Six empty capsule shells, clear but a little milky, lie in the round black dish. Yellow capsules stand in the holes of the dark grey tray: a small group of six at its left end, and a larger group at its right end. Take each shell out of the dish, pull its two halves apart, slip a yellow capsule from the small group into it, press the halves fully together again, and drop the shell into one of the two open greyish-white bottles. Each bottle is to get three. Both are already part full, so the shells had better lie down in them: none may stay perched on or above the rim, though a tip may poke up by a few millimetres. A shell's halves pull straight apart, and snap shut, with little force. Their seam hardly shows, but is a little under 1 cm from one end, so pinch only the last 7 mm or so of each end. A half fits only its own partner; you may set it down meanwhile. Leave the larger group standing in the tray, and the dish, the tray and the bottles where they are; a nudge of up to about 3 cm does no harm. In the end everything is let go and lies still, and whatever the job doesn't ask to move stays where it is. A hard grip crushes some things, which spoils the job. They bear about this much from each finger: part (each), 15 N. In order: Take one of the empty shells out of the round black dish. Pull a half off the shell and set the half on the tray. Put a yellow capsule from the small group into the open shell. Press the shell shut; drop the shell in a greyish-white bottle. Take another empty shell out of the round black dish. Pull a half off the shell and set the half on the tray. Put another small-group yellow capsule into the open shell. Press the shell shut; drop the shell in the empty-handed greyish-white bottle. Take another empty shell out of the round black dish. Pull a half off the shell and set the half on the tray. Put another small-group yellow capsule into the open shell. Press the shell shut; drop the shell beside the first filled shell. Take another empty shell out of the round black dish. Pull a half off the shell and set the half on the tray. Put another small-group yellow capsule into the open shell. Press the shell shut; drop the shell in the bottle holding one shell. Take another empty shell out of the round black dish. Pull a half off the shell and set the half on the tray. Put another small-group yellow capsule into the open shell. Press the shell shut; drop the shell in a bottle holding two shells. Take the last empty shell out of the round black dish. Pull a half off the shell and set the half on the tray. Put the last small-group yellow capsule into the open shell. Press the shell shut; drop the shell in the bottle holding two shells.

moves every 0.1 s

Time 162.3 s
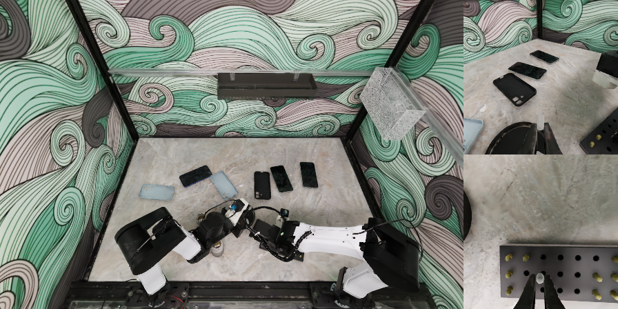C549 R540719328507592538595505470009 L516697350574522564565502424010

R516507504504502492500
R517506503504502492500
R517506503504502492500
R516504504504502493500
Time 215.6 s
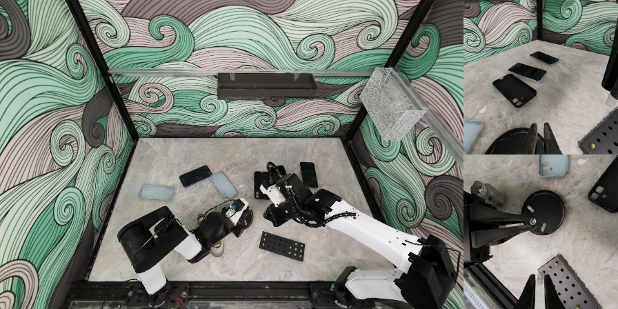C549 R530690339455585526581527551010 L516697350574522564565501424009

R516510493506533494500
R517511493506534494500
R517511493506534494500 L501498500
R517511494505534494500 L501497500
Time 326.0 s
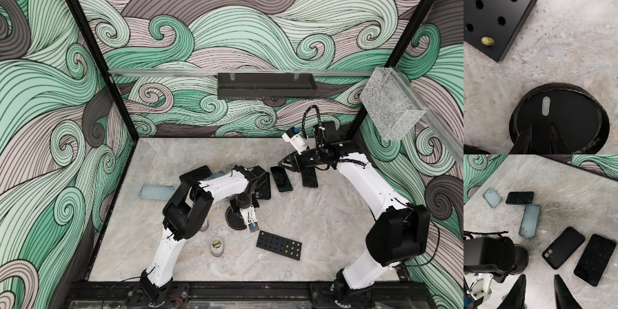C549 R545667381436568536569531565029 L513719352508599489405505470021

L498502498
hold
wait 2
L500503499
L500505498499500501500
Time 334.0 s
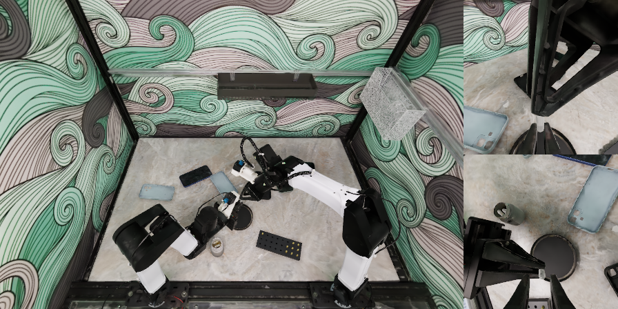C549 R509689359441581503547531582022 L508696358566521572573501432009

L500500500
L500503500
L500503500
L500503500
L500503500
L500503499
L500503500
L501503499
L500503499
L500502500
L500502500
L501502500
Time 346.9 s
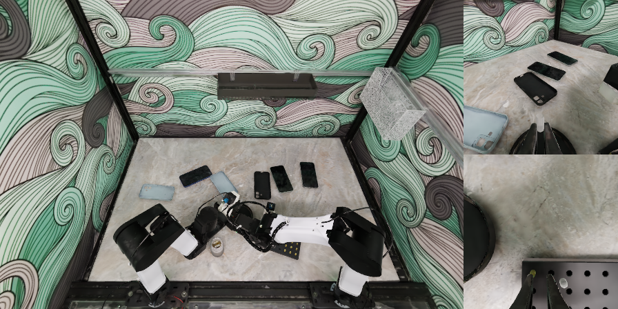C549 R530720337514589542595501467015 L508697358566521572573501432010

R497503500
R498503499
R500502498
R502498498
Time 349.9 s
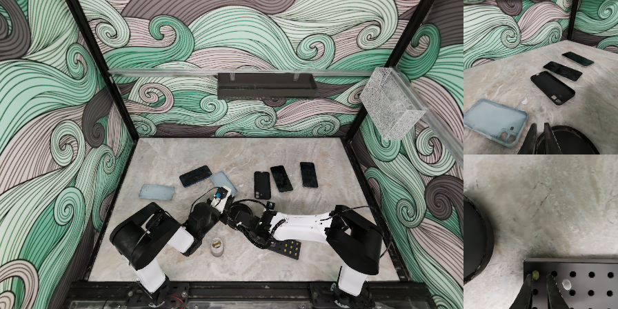C549 R530721337513591538594500467015 L500697363560522577579501439010

R496498506503500500500
R497497505503500500500
R500498503
R500499502
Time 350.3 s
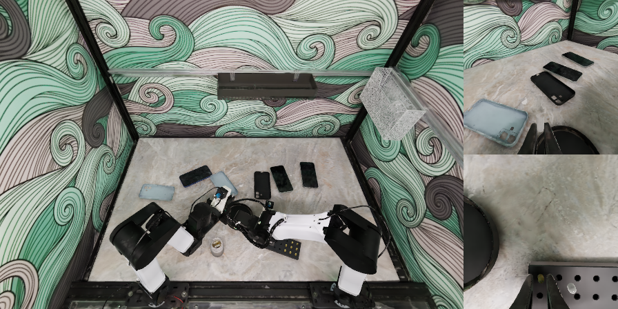C549 R529721338514591540594501467015 L500697363560521577579501439010

hold
hold
hold
hold
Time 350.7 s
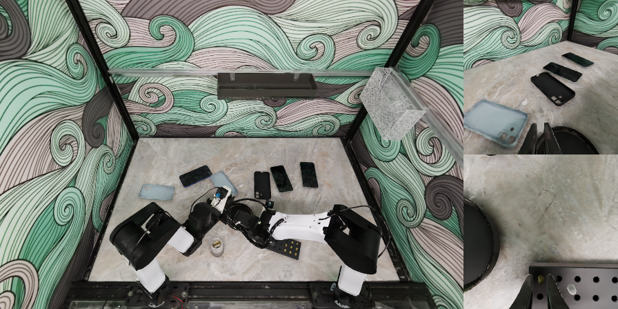C549 R529721339514590541594501467015 L500696363560521577579501439010

R500500499500500500491
R500500500500500500491
hold
hold
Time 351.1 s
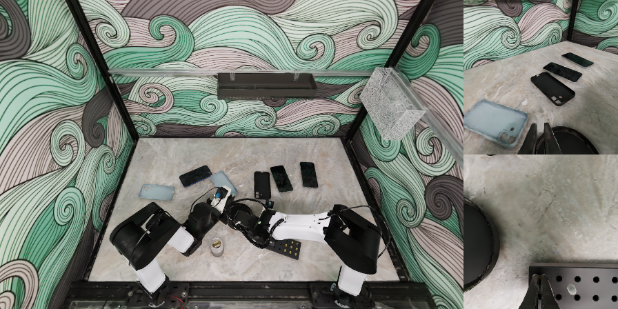C549 R529721339514590541594501467004 L500697363560521577579501439010

hold
hold
R500497499
R501494499
R501492499501500501500
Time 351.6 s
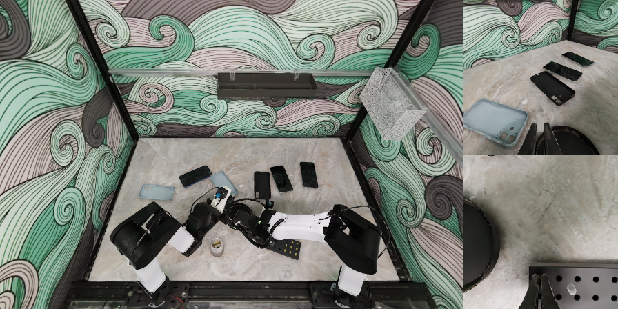C549 R529721339514590541594501467004 L500697363560521577579501439010

R501489499
R501485500501500503500
R500481500502500504500
R496473500503492505500
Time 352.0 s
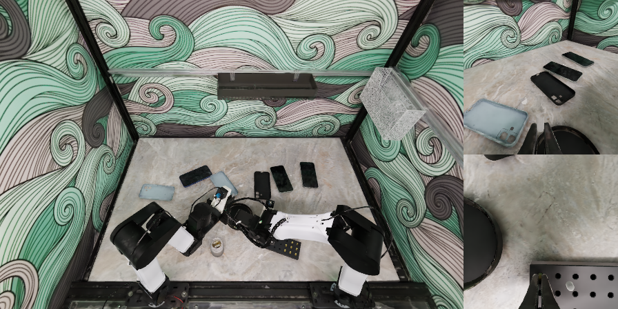C549 R529718339512590542595502468004 L500697363560521577579501439010

R492468499503484505500
R490465499503478505500
R490467498502475505500
R489471497501473504500
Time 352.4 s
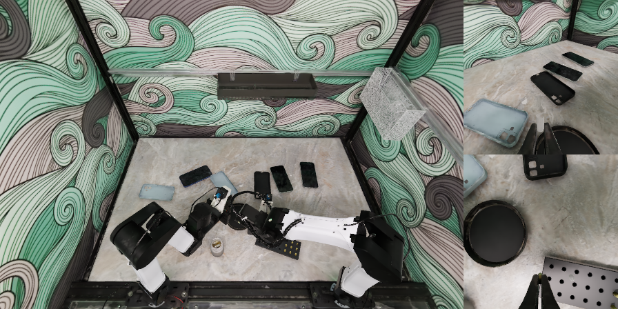C549 R526707340499588548599508486004 L500697363560521577579501439010

R488474496500472504500
R487476500499472505500
R484476504499471506500
R481476508499471507500
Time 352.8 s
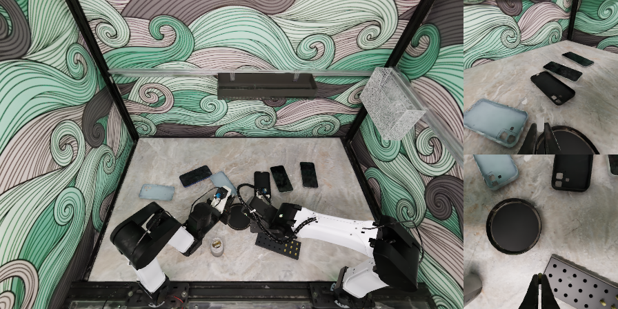C549 R524701341487588546599509511004 L500697363560521577579501439010

R477474511500470509500
R472470515500469511500
R470468517500468512500
R470469518500468513500
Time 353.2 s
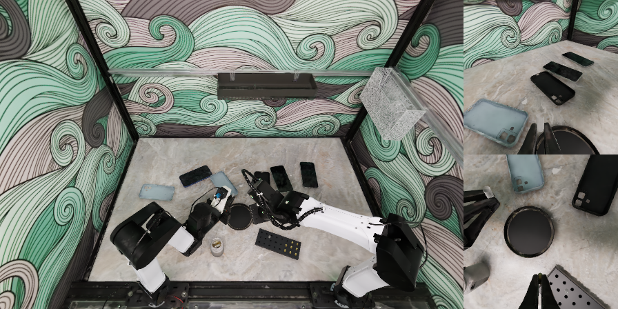C549 R521695348472587540593514534004 L500697363560521577579501439010

R470474517500467512500
R471481517499467510500
R470482516498467510500
R471482516497467510500
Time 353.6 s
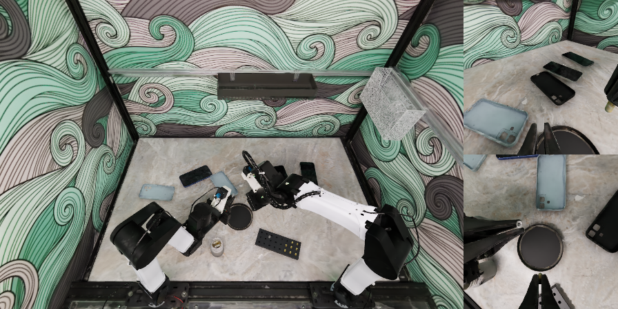C549 R515690357458586530580519557004 L500697363560521577579501439010

R473482514496467510500
R474483512496467510500
R475485508495468510500
R480488500495474509500
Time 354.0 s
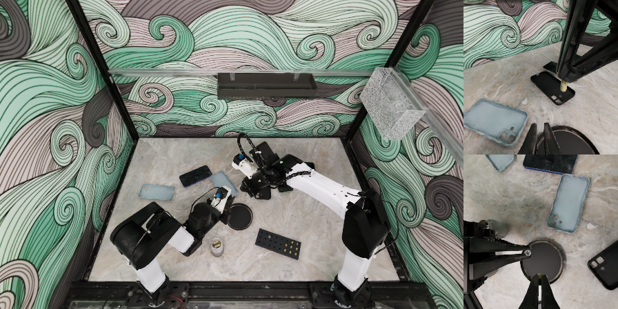C549 R509686366448584517562523575004 L500697363560521577579501439010

R482493496494476508500
R483496493494478508500
R482496496494479508500
R486497495495483507500
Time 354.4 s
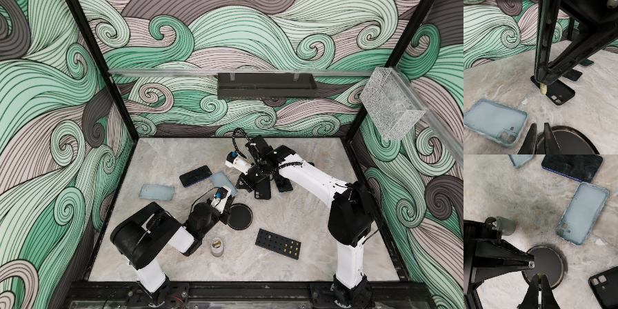C549 R504687368445583505548526584004 L500697363560521577579501439010

R489498491495488507500
R491498488496492507500
R491499489496495507500
R491501489496496506500
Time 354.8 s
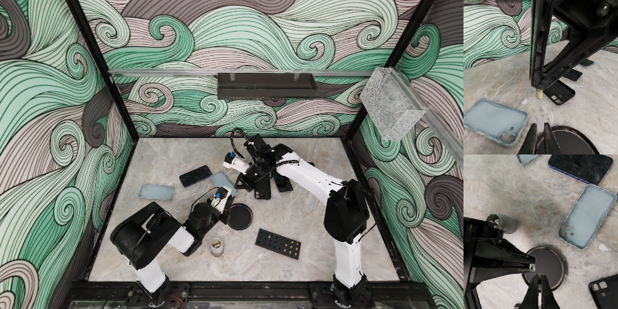C549 R504688368444583502543527586004 L500697363560521577579501439010

R490503489496496506500
R490503490496497506500
R490502491496497507500
R490500491496497507500
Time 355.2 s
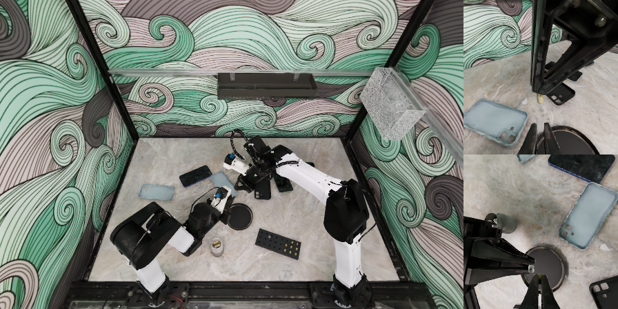C549 R504689368445583502543527586004 L500697363560521577579501439010

R491499491496497506500
R491498491496497506500
R491498490496497506500
R491498490496497506500
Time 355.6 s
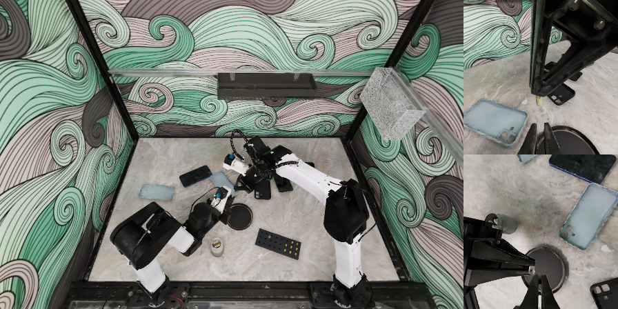C549 R503690367444583501542528586004 L500697363560521577579501439010

R492498491496497506500
R494496494497498505500
R496496496498499504500
R498497498
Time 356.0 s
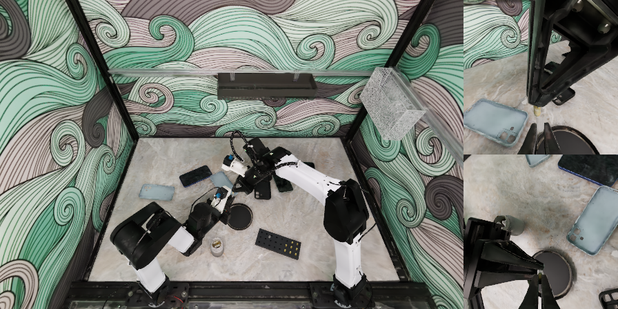C549 R501689365440580497539532586004 L500697363560521577579501439010

R500498499
R501498500
R501498501
R502498501
R501498501
R501498500
R501498500
R501498500
R501498500
hold
R502498500
R503498501
R504497501
R503496500
R503496500
R503497500
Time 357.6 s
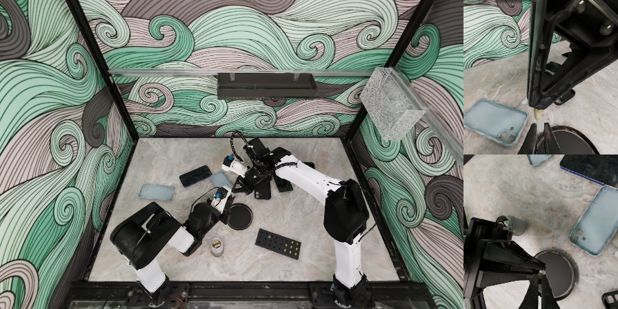C549 R501689365440580497539533586004 L500697363560521577579501439010

R503497500
R503498500
R503498500
R503499500
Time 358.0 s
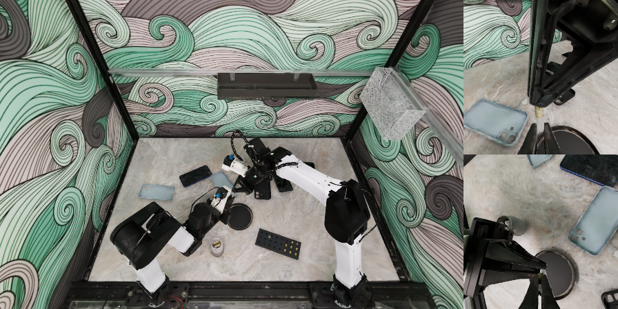C549 R501689365439579497539533586004 L500697363560521577579501439010

R502500500
hold
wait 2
L499500499500500502500
L499499499501500504500
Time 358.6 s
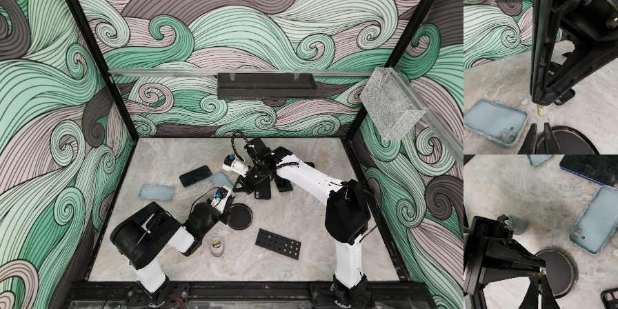C549 R502688365440580497539533586004 L500697363560522577579501439010

L499498499502500504500
L499494499503500504500
L499490500504500502500
L499488500504500500500
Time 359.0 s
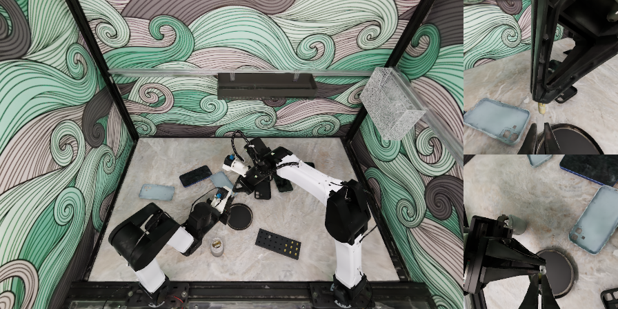C549 R502688365440580497539533586004 L500697363559523578579504439010

L500487501505500499500
L500485501505500498500
L500485501505500498500
L501485501505500498500
L501486501505500498500
L501486501505500498500
L500487501505500498500
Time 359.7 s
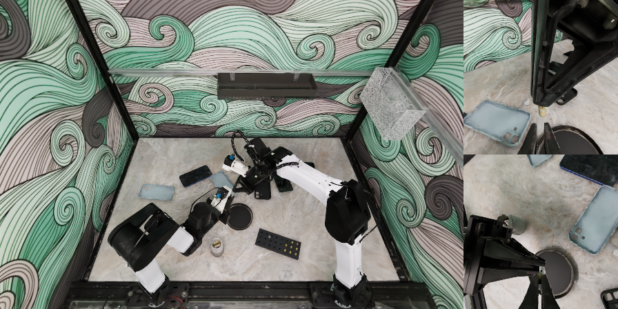C549 R502688365440580497539533586004 L500696364559521578579504439010

L500487501504500498500
L500489500504500498500
L500492500
L500494500
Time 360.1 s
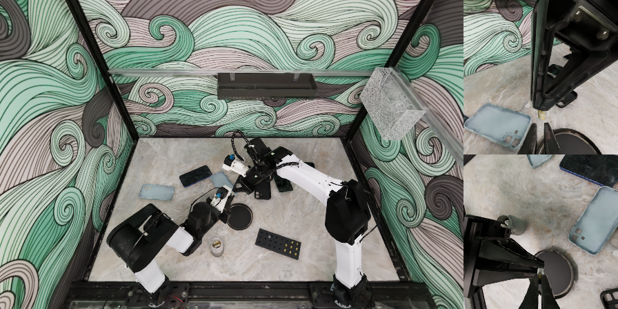C549 R502688365439579497539533586004 L500695364559520578579505439010

L500494500
L500494500
L500495500
L500495500
L500495500
hold
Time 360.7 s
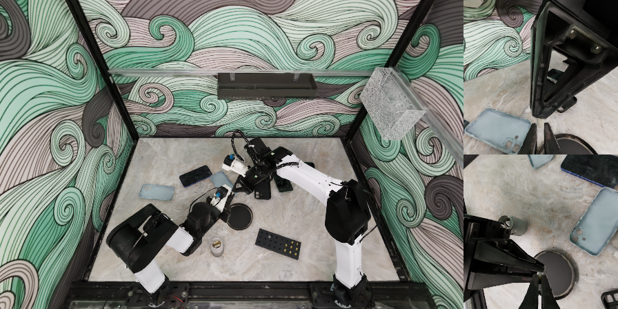C549 R501688365439579497538533586004 L500692364560516579579505439010

R502502501 L499504500
R502502501 L499504500
R502502501 L499504499
R502502501 L499505499
R502502501 L499504500
R502502501 L499504500
R502502501 L499504500
R501501501 L499503499
R501501501 L499503500
L499502500
L499502500
